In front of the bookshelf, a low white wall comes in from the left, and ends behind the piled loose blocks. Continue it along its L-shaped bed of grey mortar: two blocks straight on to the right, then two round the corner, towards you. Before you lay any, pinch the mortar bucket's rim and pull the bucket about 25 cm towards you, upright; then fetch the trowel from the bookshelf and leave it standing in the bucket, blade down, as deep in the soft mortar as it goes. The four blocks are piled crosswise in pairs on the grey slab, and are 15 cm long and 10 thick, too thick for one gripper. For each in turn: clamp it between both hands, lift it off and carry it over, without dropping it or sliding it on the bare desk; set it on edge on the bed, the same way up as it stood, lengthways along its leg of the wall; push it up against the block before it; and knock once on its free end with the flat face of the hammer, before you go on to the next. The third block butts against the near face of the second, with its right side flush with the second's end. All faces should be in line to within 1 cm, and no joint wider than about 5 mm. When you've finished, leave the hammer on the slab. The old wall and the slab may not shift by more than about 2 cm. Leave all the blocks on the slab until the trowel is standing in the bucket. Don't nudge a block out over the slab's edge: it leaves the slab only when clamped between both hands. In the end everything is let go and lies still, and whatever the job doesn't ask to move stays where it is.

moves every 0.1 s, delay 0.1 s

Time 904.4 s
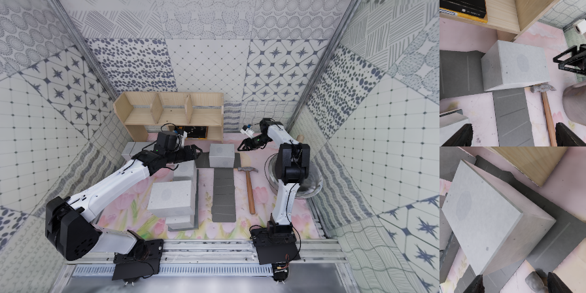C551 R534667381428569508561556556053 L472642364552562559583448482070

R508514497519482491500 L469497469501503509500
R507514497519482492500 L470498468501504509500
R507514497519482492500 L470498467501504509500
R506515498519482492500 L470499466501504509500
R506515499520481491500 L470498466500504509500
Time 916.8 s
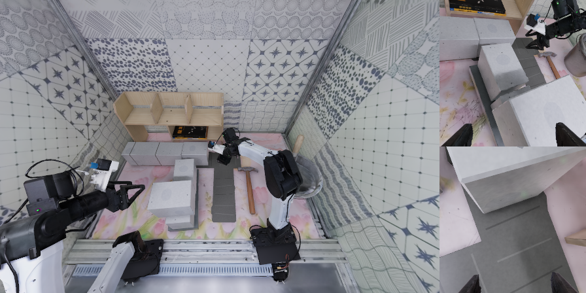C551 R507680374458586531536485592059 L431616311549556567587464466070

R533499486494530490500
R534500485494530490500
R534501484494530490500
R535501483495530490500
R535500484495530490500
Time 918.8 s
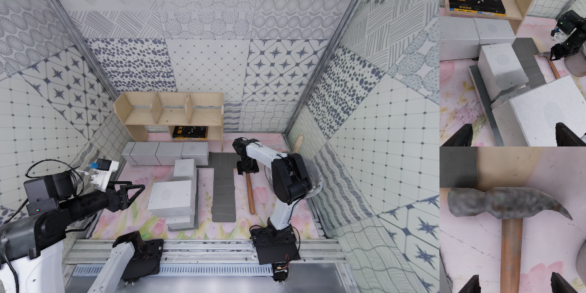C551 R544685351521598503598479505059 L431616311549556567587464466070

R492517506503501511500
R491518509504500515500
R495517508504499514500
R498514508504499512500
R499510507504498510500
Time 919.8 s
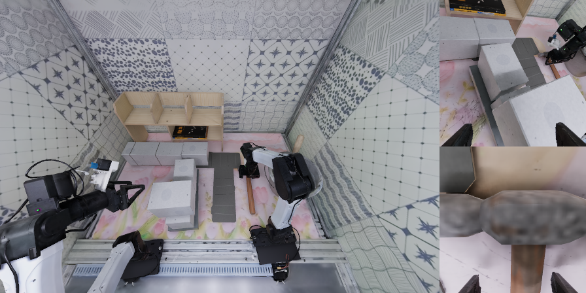C551 R543697350498600502600502501059 L431616311549556567587464466070

R507501500501500498500
R506500500
R504498502
R504497503
R504497503
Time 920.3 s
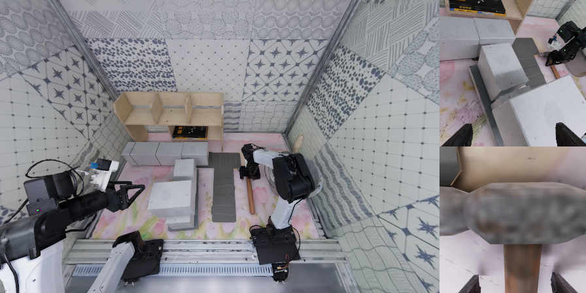C551 R544698349498600500600502500059 L431616311549556567587464466070

R504497503
R504498503
R503498502
R503499502
R502500501
hold
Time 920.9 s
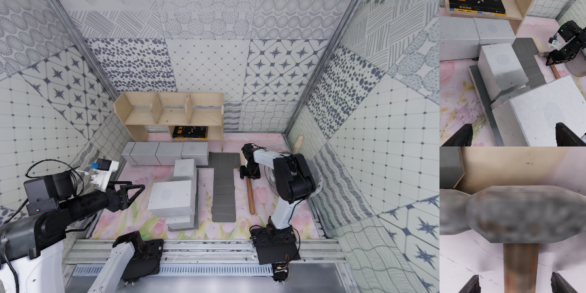C551 R544697350498600502600502501059 L431616311549556567587464466070

hold
hold
hold
hold
R501500501500501500460
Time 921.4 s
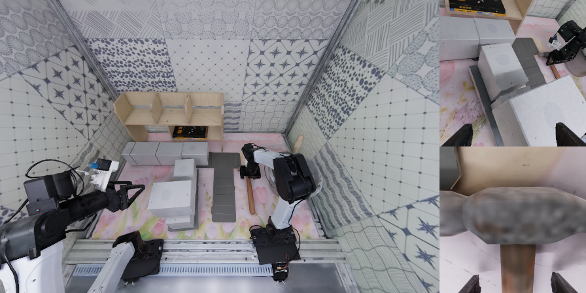C551 R544697350499600502600501501059 L431616311549556567587464466070

R502500502500502500460
R502499503501502500460
R502498503502502501475
R503497501501503500476
R503496499500503500476
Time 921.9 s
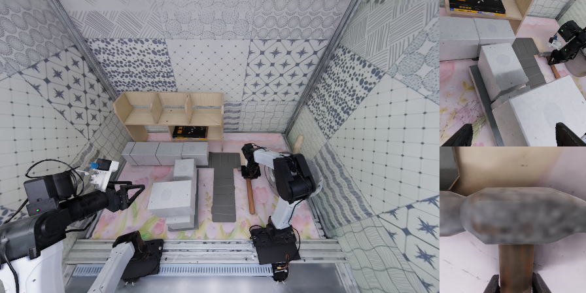C551 R545697350500600502600500501025 L431616311549556567587464466070

R503487499
R504478499
R497468501499503501490
R488461504499504502490
R476460513499505503490
R468465516498507503490
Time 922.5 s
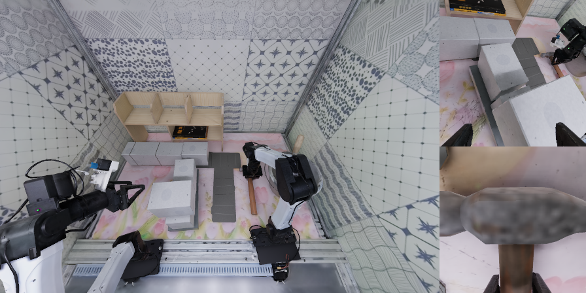C551 R546692348501600497600499498025 L431616311549556567587464466070

R461472517497507503490
R458481516496508503490
R458487516498509501490
R458487518501509500490
R458488520503510499490
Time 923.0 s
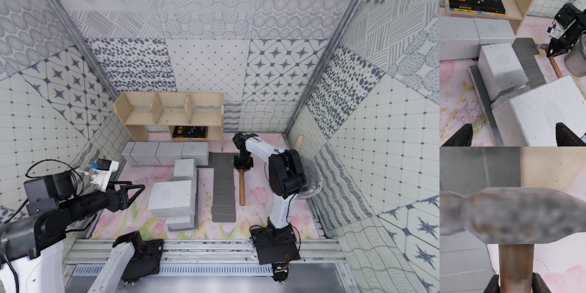C551 R532683356499600496600500493025 L431616311549556567587464466070

R459489521505510498490
R461493522506509499490
R464495522507509499490
R474495518507507500490
R477496517507506500490
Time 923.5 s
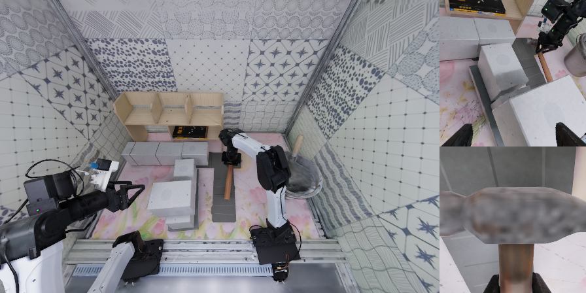C551 R517682363500600500599500487025 L431616311549556567587464466070

R480495516508505500490
R478495519509504500490
R478496518510503500490
R480495517509503501490
R483495517509503501490
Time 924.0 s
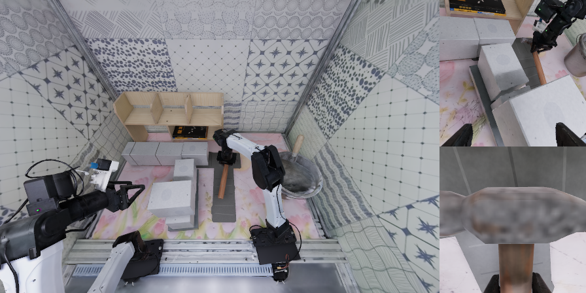C551 R511684365501600504599500484025 L431616311549556567587464466070

R485494515507502501490
R485494513507501501490
R483495511506500501490
R483495509505499501490
R485495510505500501490
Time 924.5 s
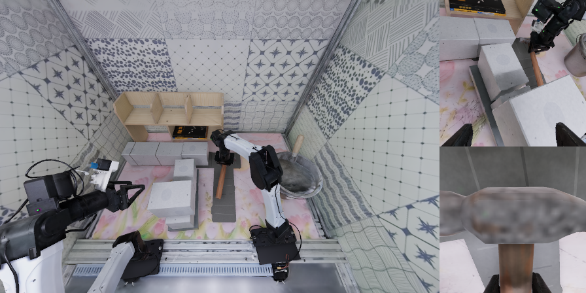C551 R508685365501600505599500484025 L431616311549556567587464466070

R488494511505500501490
R491493511505501501490
R491492511506501501490
R492492511506501501490
R492492511505501501490
R492493510505501501490
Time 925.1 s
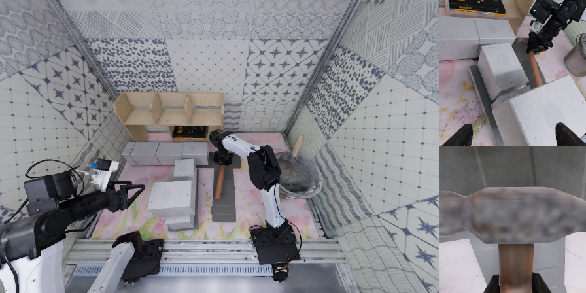C551 R506685366501600506599500485025 L431616311549556567587464466070

R495495507504501501490
R498499503
hold
hold
hold
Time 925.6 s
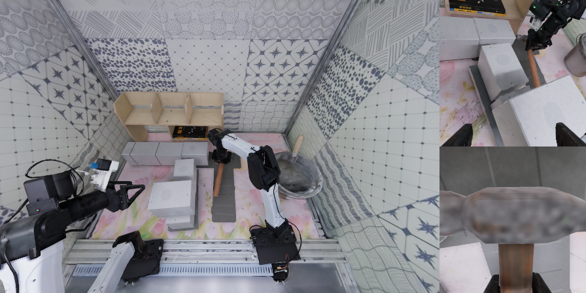C551 R505683368500599510599501484025 L431616311549556567587464466070

hold
R486501500500491499490
R471501499500483499490
R458499501499475498490
R452497501499471498490
R485497497498486499490
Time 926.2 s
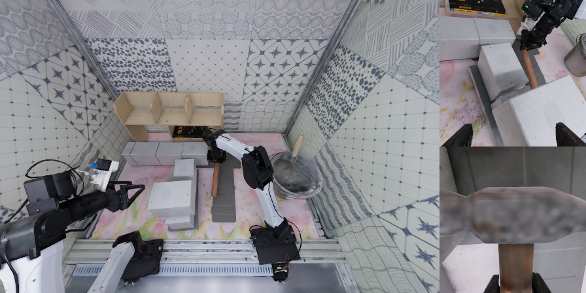C551 R497684369502599511600498496025 L431616311549556567587464466070

R505501494499500504490
R512502489499510510490
R520495487497518512490
R522481482496523513490
R522473479495526513490
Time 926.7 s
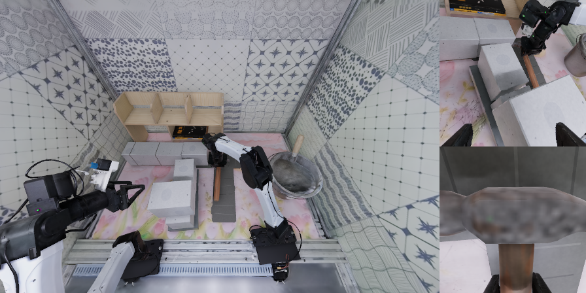C551 R501689364504600505600496493025 L431616311549556567587464466070

R519474468494524510490
R516479459492522508490
R512486455493520506490
R509489455495520506490
R509492455497520504490
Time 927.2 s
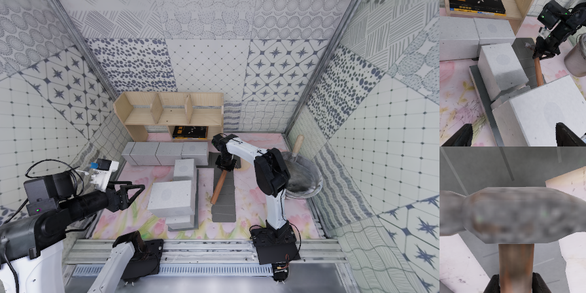C551 R510683354499600500594501465025 L431616311549556567587464466070

R510493455498519504490
R513495456498519502490
R517497457498520500490
R518498458500521499490
R519499460501520498490
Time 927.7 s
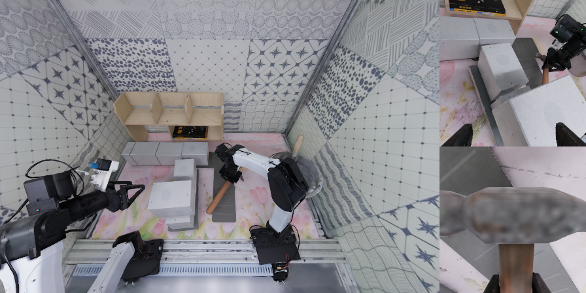C551 R514683339498600499584501445025 L431616311549556567587464466070

R516499471501515498490
R513501477501513499490
R510505480502511500490
R509506481502509500490
R509507484500505499490
